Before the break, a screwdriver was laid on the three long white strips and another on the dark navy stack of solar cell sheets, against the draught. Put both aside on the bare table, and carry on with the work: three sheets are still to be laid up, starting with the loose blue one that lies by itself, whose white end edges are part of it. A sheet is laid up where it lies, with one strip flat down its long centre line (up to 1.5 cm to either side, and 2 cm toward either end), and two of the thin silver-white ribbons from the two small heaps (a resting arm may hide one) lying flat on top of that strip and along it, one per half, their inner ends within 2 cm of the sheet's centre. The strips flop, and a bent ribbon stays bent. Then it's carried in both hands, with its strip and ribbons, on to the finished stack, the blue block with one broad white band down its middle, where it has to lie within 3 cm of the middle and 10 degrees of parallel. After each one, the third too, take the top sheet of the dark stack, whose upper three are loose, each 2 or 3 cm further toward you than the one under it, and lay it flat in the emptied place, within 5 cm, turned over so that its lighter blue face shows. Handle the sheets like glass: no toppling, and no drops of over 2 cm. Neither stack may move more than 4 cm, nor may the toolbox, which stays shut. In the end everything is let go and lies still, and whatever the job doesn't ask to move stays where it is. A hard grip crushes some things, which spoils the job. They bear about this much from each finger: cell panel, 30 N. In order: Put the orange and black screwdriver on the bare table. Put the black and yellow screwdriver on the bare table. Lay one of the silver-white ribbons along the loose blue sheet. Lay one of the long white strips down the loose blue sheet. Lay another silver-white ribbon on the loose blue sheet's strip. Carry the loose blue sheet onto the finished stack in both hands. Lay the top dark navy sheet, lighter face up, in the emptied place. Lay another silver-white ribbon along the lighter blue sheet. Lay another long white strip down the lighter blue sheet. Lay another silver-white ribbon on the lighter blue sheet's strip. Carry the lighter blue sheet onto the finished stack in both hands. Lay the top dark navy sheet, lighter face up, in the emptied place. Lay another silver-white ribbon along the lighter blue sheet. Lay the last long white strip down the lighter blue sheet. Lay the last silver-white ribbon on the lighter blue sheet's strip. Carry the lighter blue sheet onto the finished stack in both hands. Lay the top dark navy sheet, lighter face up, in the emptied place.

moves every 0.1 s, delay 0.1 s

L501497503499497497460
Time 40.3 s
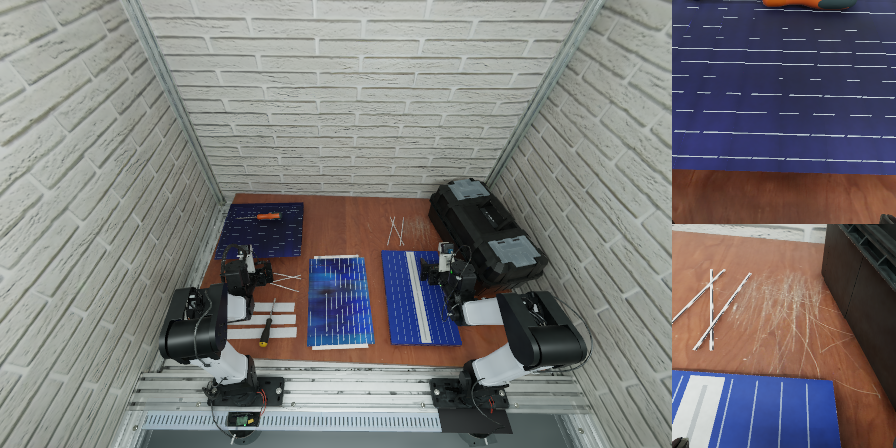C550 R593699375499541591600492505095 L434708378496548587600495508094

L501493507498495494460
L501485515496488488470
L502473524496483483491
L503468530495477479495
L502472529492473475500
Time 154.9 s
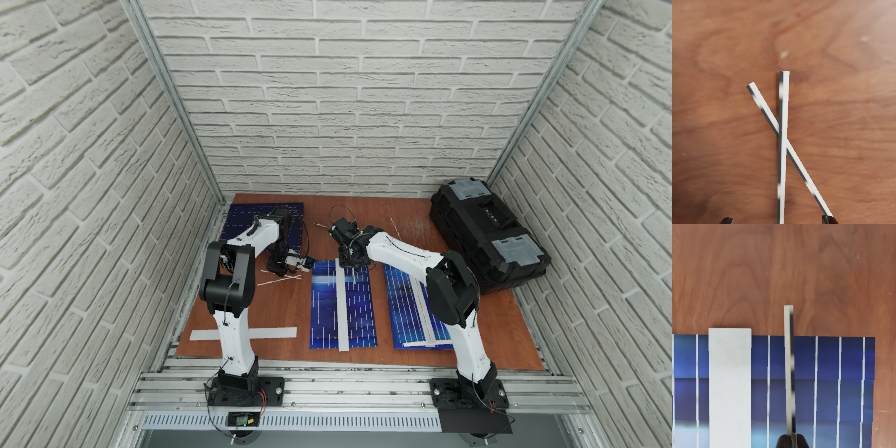C550 R517704373498594535600500507003 L458714370497600498482497402041

R476530495501504501498 L500503499499502498500
R484531499501504500498 L500503499
R491529503501503500498 L500502499
R496530502500503499498
R498527500 L502501499
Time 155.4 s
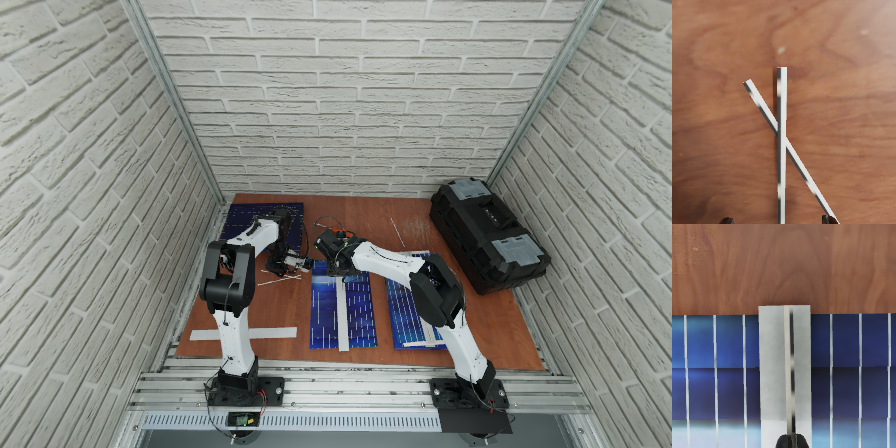C550 R510710372496593537600502505003 L457715370497600497480497402041

R499524500 L502501499
R499521499 L502500499
R500520499499501497498
R501520498499500497498
R501520497498500496498
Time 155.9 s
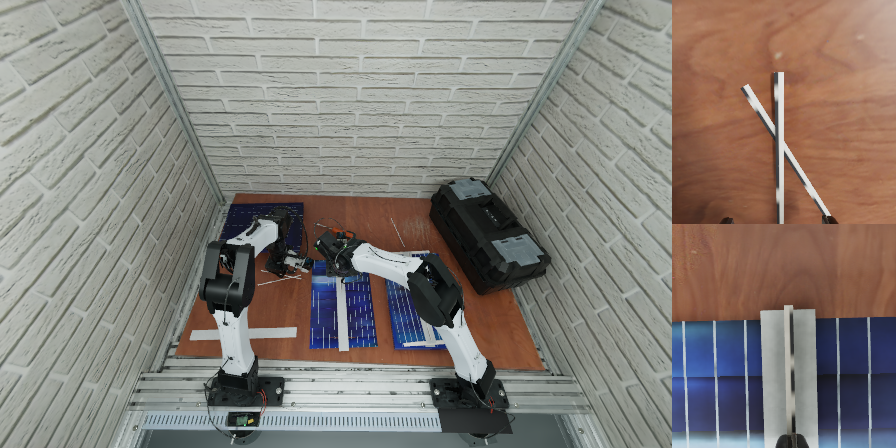C550 R510711372496593538600503504003 L458715370499600497480497402041

R501518497498500497498
R500511499
hold
hold
hold
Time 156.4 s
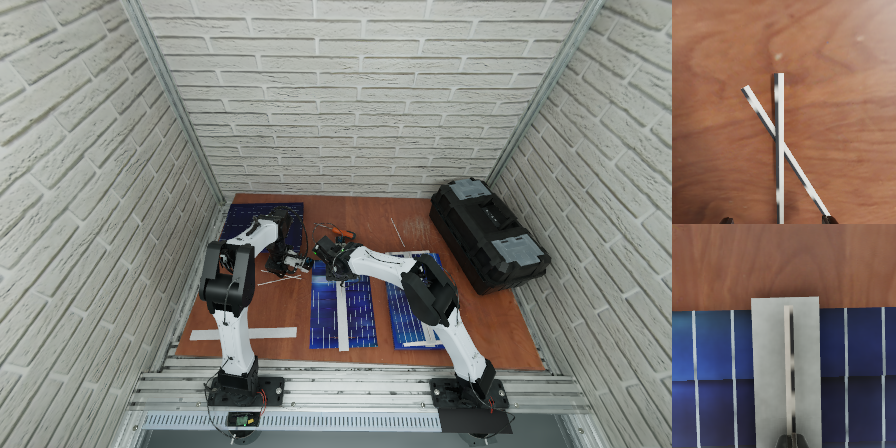C550 R510716371499593536600500504003 L458715370499600497480497402041

R500499501500500500514 L498501500500500500479
R500499501500500500509 L496501501500500500479
R500498501500500500506 L491503502500500500488
R500497501 L488505503
R500491501 L487509504
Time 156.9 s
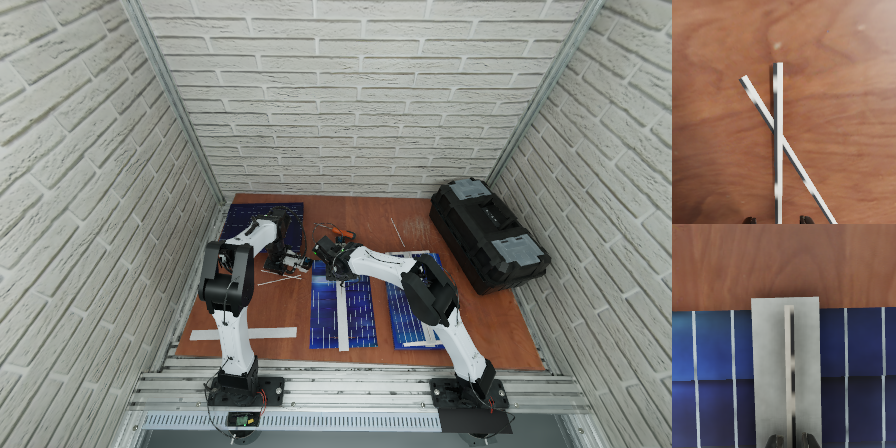C550 R510716371499593536600500504012 L455715370499600497481497402021

R500485501 L488513503
R500477501 L493515503
R500472501 L497515503
R501472500 L500513503
R502473499 L501512503
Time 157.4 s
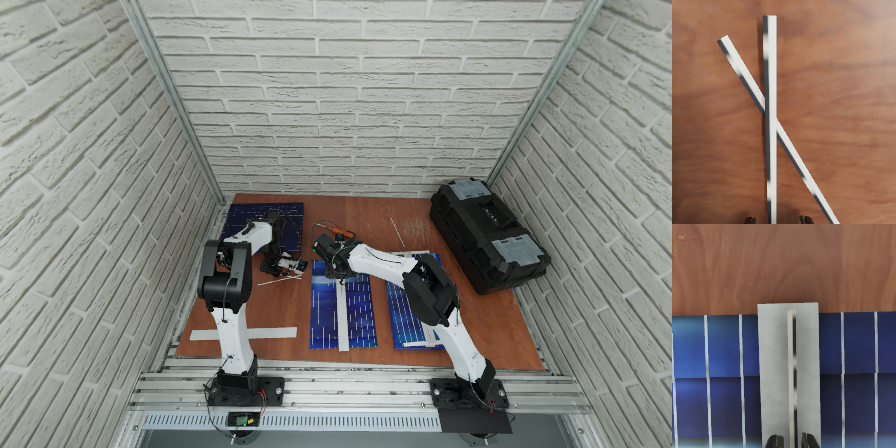C550 R510712372499594535600499504012 L452720370499600496481496402021

R502478499 L501508503
R502480499 L501506504
R501482500 L501506503
R500482501 L501505503
R499482501502500502500 L501505503
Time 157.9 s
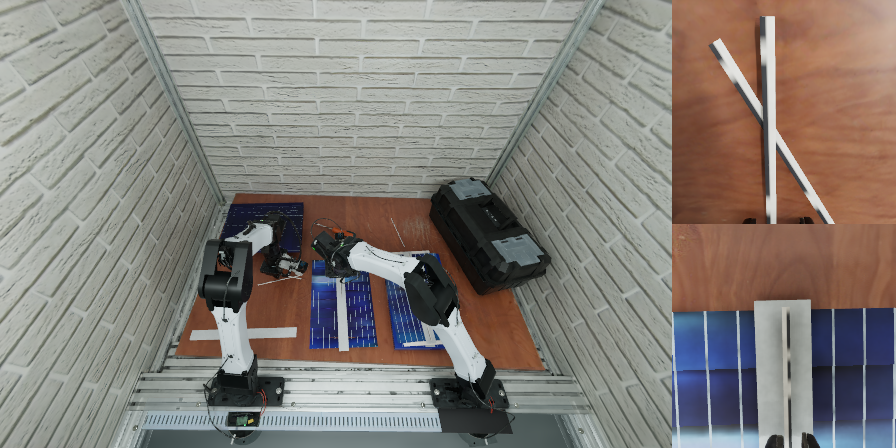C550 R510711371501594534600498504012 L452721370499600496481496402021

R499481501502500502500 L501505503
R499482502502500502500 L501505503
R499484502502500502500 L501505503
R499488501 L501505503
R500495501 L501505503
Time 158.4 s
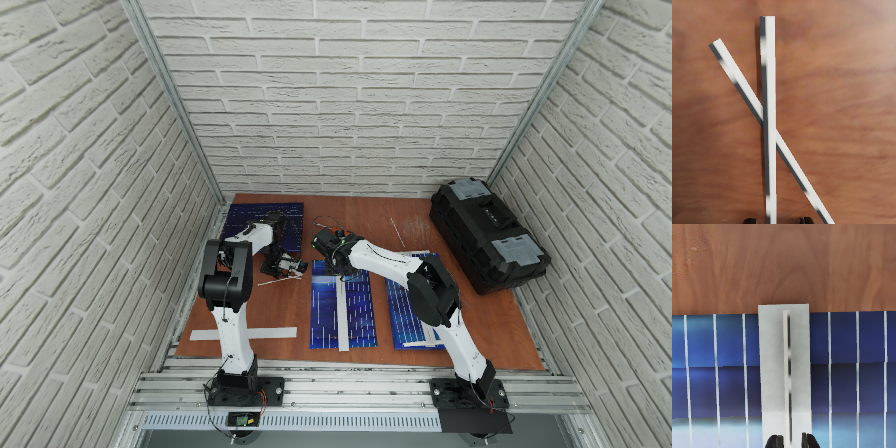C550 R510706371499593536600500504012 L452721370499600496481496402021

L501505503
R500504499 L501505503
R500504500 L501505503
R500504500 L501505503
R500503500 L501505503
R500503500 L501505503
R500503500 L501505503
R500503500 L501505503
R500503500 L501505503
R500503500 L501506503
R500503500 L501505503
R500503500 L501505503
R500503500 L501506503
R500503500 L501505503
R500503500 L501505503
R500503500 L501505503
R500503500 L501505503
R504502497499500501529 L501505503501500500479
R508500495497500503529 L501505503501500500479
